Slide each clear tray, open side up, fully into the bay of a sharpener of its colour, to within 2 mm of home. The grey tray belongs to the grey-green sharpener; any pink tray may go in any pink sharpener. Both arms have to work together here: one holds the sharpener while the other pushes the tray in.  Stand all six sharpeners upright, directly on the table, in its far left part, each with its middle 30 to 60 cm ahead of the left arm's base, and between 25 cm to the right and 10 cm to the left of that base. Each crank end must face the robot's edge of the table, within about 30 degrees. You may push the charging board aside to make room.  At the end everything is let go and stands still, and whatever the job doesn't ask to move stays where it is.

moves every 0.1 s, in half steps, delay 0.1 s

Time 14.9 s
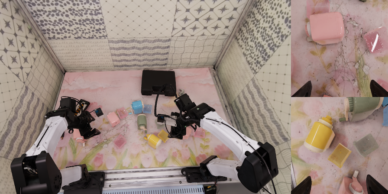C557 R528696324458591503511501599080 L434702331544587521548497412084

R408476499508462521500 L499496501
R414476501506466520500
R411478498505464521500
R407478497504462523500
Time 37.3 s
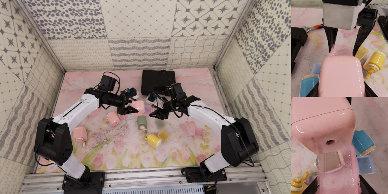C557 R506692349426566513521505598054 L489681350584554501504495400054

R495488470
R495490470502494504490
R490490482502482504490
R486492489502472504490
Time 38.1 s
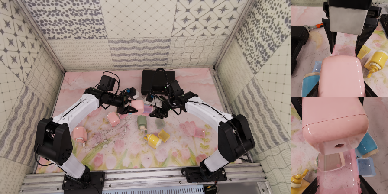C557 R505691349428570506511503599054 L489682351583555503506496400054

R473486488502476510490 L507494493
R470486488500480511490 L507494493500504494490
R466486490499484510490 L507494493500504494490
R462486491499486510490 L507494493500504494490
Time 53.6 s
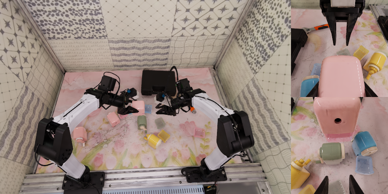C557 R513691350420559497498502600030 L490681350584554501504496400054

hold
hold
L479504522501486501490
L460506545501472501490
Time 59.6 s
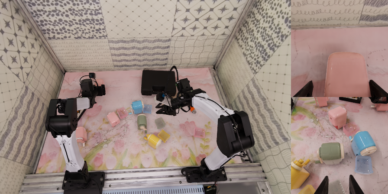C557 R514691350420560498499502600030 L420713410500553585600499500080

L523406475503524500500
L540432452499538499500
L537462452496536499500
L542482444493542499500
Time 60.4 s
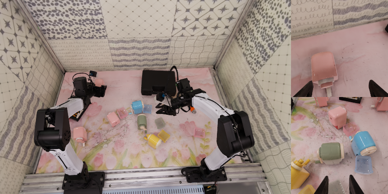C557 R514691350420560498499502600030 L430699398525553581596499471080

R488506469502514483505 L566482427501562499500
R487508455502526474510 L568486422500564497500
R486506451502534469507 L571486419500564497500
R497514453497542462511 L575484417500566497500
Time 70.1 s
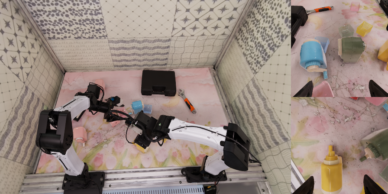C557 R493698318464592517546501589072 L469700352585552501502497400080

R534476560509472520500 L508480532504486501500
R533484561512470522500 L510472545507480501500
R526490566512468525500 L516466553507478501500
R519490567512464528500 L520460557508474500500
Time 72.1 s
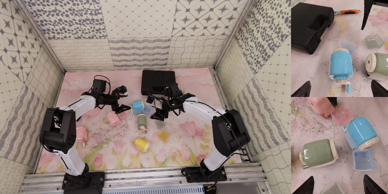C557 R508701353433574509516502599072 L475699368582554521526498403087

R499492499502496507500 L503510497
R497492497500496506500 L503510494
R500494497500496506500 L503510494
R500496497 L503508497
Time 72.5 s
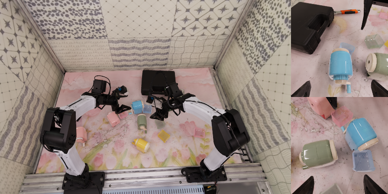C557 R507701353432573509515502599072 L476699368582554521526497404087

R500496497
hold
hold
hold
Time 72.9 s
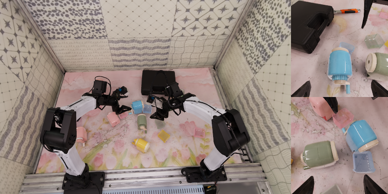C557 R507700353431571508514502599072 L476700368582554521527497404087

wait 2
L514522502
L530542509500502500500
L541558514
L543560519501502499500
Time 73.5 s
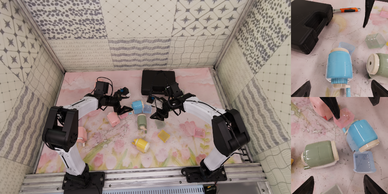C557 R507700353431571508514503599072 L479704368582554519526496403087

L538542527507502498500
L533524532510500498500
L526512530510500498500
L522502532511500497500
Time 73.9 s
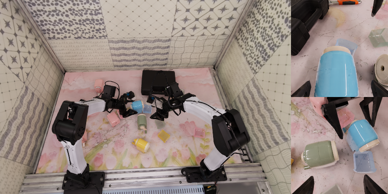C557 R507700353431572508514503599072 L485714369582555517524494403087

L515494528511498497500
L508490524508498497500
L502492513504498498484
L500500503501500499484
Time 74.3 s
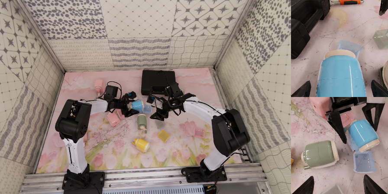C557 R507700353431572508514503599072 L487716371582554518524496403083

L500500503500500500460
L500500503500500500468
L500500503500500500483
L500500503500500500483
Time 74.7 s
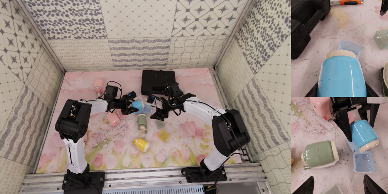C557 R507700353430571508514502599072 L487716371582554518524496403057

L500500503500500500483
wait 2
L502484507503500500490
L502466510506500500490
L502444510507500498490
L502422510508500497490
L502394507510502495490
L502368504513502495490
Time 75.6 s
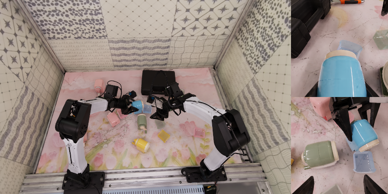C557 R507700353430571508514502599072 L487715371581556517524494403057

L500366503515502495490
R500498511 L493366496514504494490
R498494523 L485374486510504495490
R497492533499500499500 L480374481508506494490
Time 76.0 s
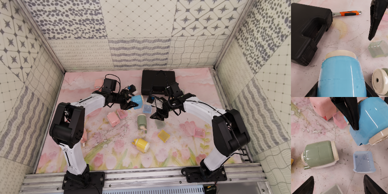C557 R507700353431571508514502599072 L487702372582554519524497403057

R495494531 L484396482508506494490
R494498538 L478400465511512494490
R493500545494498497500 L473408444508518494490
R492498550 L473412439508518494490
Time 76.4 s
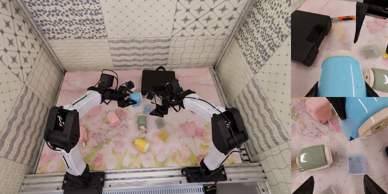C557 R507697357430571510514501599072 L485693370581555518523497403057

R493498548 L477426434508520491490
R494502536 L481444435507520493490
R494504533494498500500 L485462437504520493490
R495506526 L487476438503518494490
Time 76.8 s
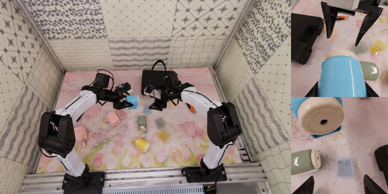C557 R505695366431571511515499599072 L481687362582556511516496401057

R496508516494498500500 L490474452503514494490
R495518509494496500500 L495468468505510491490
R493526507494496500500 L497460480507506490490
R493532507494496500500 L498458484508504488490
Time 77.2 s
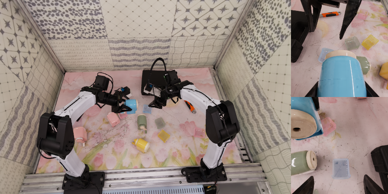C557 R505695368431572511515499599072 L480689357581558505511493401057

R493532507494498500500 L498458484508504488490
R492530509 L497458486508504488490
R492532509 L498462490508504491490
R493536507 L500476492505504494490
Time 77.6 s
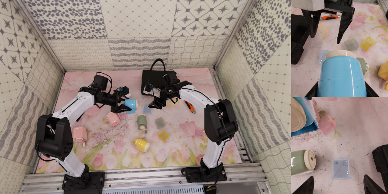C557 R505697368431572510515500599072 L479686356583555506510495401057

R494534503494498500500 L501492496
R496530502493498502500
R496526502494498500500
R496524502494498500500
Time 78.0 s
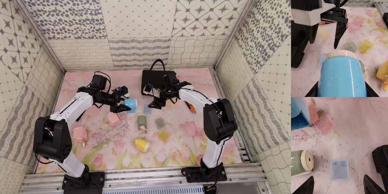C557 R505698369431572511515499599072 L479683355584553505508497400057

R497524500493498502500
R496524499493498502500
R496520499494498500500
R497510500
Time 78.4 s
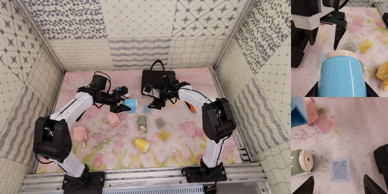C557 R504700369431572509515501599072 L479683355584553505508497400057

hold
R499496501
R499496501
hold
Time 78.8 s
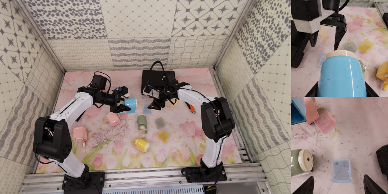C557 R504701369431572508514503599072 L479683355584553505508497400057

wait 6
L500504500
L500504500
L500504500
hold
hold
R500530500
R501560501
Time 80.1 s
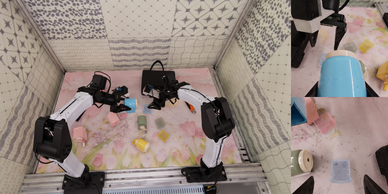C557 R504701369431572508514502599072 L479683355584553505508497400057

R500560500
R503578497
R500578500501502501500
R500560500
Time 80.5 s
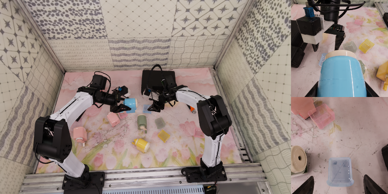C557 R504710370431572507514503599072 L479683355584554505508497400057

R501560499
R500552503
R500550503
R501550499
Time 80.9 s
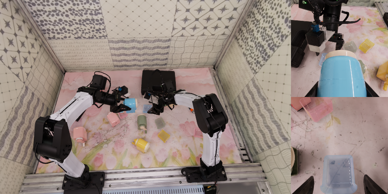C557 R504719370431572508514502599072 L479683355584554506508497400057

R501536496
R501520496
R503512494499502501495
R503510491499500501495
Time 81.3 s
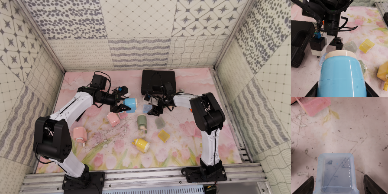C557 R504723371431572509514501599071 L479683355584554506508497400057

R504512490497500500465
R504514487496500499468
R504514487496500499482
R504514487496500499482
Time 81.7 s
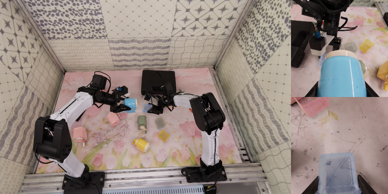C557 R504723371430571510514500599054 L479683355584554506508497400057

R504512487496500499482
R504512487496500496490
R504512490494502495490
R507502493496502493490
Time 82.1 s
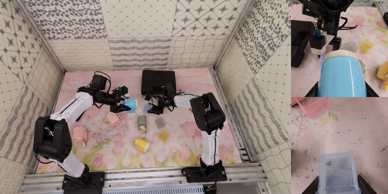C557 R504723371429569510514500599054 L479684355584554506508497400057

R508488494496504493490
R506464500498504496490
R503440506501504496490
R504412504503504500490
R504386507504504504490
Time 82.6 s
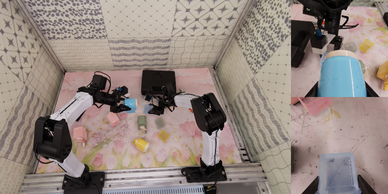C557 R505722369431572507515504599054 L479684355584554506508497400057

R508370494507504510490 L521496492
R512366481510504512490 L545492484500504503490
R512390478507502513490 L546490483
R522414463506502517490 L549480480503506500490
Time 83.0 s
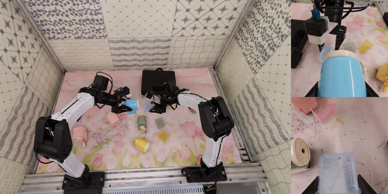C557 R507710366431572508516504599054 L482684354584555504507496400057

R526434458506502520490 L539474485503504497490
R521442460508502518490 L531474488
R512432476513502521490 L521474492506502497490
R504430487516500521490 L510474498506500497490
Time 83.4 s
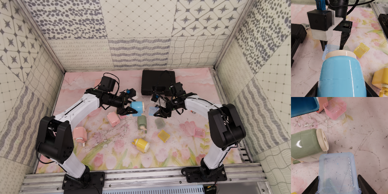C557 R513706357430571507519508598054 L489684351584555500504494400057

R502438489515500522490 L503476500507500498490
R501442493515500519490 L501476501507500498490
R497444497513500518490 L501476501508500497490
R489444503515498517490 L503476500508500497490
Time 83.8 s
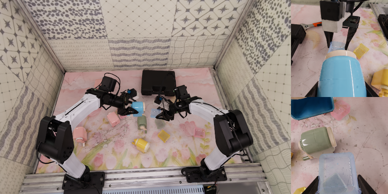C557 R515705352427568508520509598054 L489684350584555500504493400057

R480444506515498514490 L501476501508500497490
R475446506513496512490 L501478501507500498490
R473446505514496511490 L503484500
R473446505514496511490 L501492501
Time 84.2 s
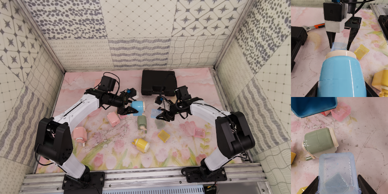C557 R515703351427567509520509597054 L489682350584554501505496400057

R478446509514496511490 L501494501
R482450513514498511490 L500494503
R485452516516498509490 L500494503
R483450515516498509490 L501496501
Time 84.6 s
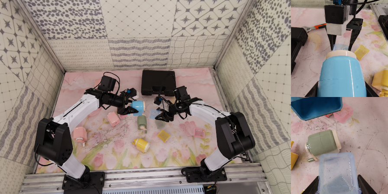C557 R514703350426567508519510598054 L489682350584554502504496400057

R485450516516498509490
R486454515516498509490
R488464516512498508490
R490478510506498505490
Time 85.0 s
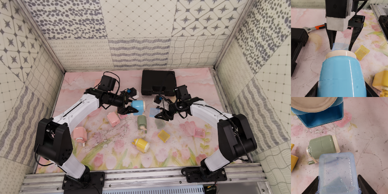C557 R513699351425565510519506598054 L489681351584554502504497400057

R494492503
hold
R500504497
R500504497
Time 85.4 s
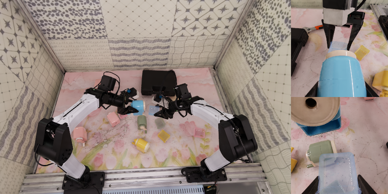C557 R512696352423563512518504598054 L490681351584554502504497400057

R501504499
R501504499
R501504499
R501506499
R501506499
R501504499
R501504499
R481490493499502499490
R463476490497506497490
R459466491497506497490
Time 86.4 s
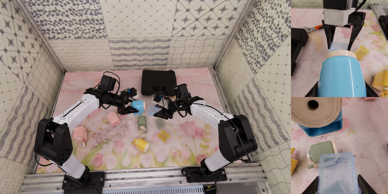C557 R511696351423563510517505598054 L490681351584554502504497400057

R469458504500508497490
R489460512503510497490
R497464509503508497490
R500470503503506497490
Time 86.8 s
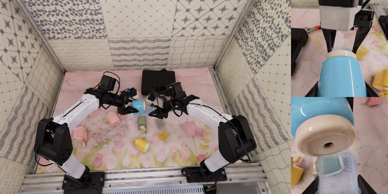C557 R505691350423563510517507598054 L490681351584554502504497400057

R499468501503506497490
R496474502504506498490
R494480503504506498490
R492486500506504500490
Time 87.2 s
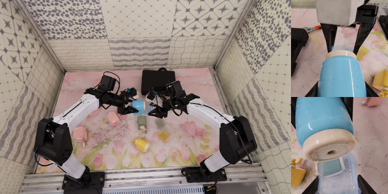C557 R504689350424564510519507598054 L489681351584554502505497400057

R487488499506502500490
R490488488506502500490
R491490478506502500490
R494490475507498501490 L503496500
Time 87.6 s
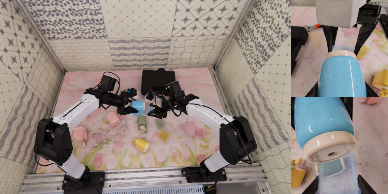C557 R503690350425565511520508598054 L489682350583555502505496400057

R492490476506494503490 L501496501
R488492489504484504490 L503496503
R486494495504474504490 L503496503
R480494498502466504490 L503496503
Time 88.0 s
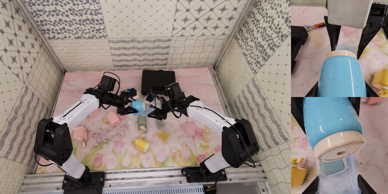C557 R503689347426566512520506598054 L489682350583556502505496400057

R476494499499460504490 L503496503
R472494498502466504490 L504496501
R473494494504472504490 L507496498
R477496492503478503490 L506496497
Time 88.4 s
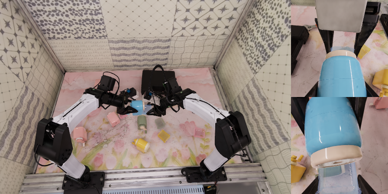C557 R501689350425566502506504600054 L489682351583556503506496400057

R474498492500484503490 L506496497
R479504494499490499490
R480508495497494497490 L499504499
R481508496496496496490 L497506500
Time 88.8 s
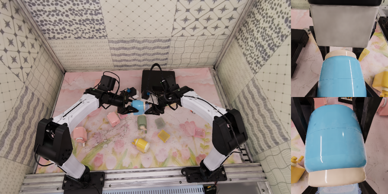C557 R498687350424565499500502600054 L490681351585553502504497400057

R486510498496496496490 L497506500
R494510497 L497506500
R497508497 L497504500
R497508497 L497504500
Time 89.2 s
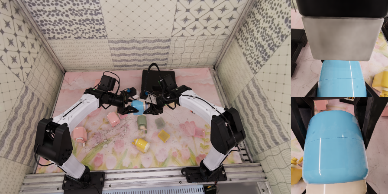C557 R497687350425566497498502600054 L490681351585553502505497400057

R497508497 L497504500
R497508497 L497504500
R497508497
R500506497
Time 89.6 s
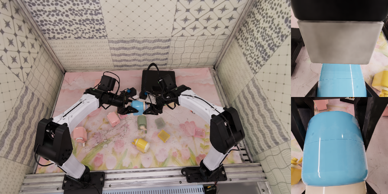C557 R496688350425566496498503600054 L489681350584554502505496400057

R501504499
R501504499
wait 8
R500504500500502500514
R499504499500502500506
